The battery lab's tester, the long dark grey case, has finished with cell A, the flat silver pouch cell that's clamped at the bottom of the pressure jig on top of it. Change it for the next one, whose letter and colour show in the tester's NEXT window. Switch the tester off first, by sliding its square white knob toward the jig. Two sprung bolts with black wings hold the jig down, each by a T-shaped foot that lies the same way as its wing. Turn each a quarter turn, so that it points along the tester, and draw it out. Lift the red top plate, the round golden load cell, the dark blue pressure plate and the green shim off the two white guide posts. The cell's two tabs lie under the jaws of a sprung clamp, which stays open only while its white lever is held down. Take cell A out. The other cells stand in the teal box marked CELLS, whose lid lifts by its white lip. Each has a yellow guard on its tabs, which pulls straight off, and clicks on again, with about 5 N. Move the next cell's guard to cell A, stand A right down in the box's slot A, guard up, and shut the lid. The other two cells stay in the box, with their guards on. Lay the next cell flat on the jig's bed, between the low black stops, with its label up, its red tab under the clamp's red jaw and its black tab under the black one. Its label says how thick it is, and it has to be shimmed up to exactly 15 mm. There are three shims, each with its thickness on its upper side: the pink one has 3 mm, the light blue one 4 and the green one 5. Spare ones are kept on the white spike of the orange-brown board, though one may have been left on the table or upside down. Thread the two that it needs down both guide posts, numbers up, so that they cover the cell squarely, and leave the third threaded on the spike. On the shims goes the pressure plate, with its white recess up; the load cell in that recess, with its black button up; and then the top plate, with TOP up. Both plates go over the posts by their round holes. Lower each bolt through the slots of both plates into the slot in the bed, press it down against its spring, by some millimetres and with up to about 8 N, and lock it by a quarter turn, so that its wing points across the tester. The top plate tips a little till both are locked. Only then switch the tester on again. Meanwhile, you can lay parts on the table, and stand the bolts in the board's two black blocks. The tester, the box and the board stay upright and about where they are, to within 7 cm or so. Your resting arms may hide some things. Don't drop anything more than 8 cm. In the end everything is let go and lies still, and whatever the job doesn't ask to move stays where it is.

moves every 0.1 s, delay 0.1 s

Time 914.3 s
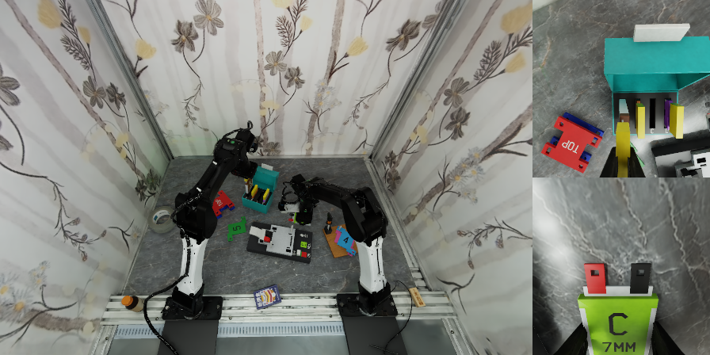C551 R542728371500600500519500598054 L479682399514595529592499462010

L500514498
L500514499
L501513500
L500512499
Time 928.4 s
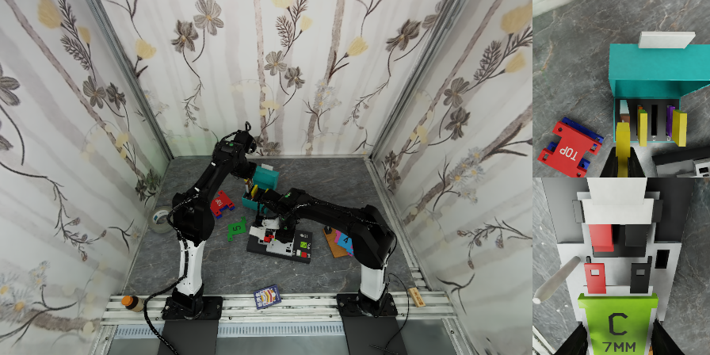C551 R518708342500600499521501598054 L478684400515594531593497463010

L499501496
hold
hold
hold
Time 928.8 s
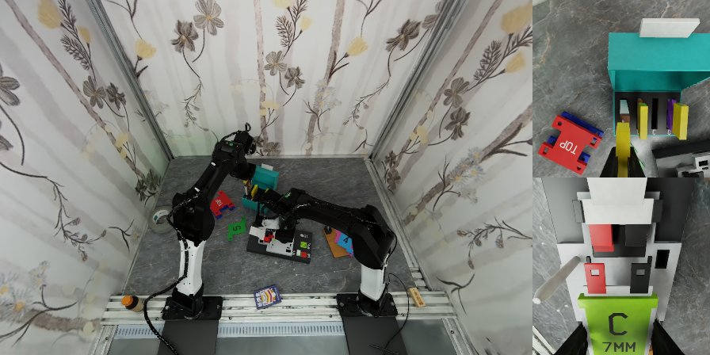C551 R518708342500600499521501598054 L478684399514595529593498463010

hold
hold
hold
hold
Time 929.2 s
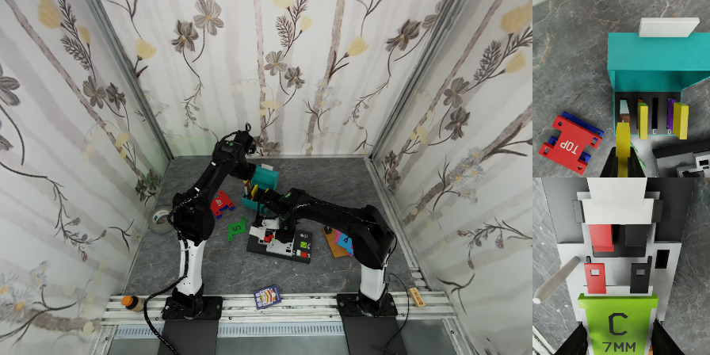C551 R518708342500600499521501598054 L478684399514595529593498462010

hold
hold
hold
L501500499
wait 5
L499502499
L499503499501499500500
L498504498
L498502498
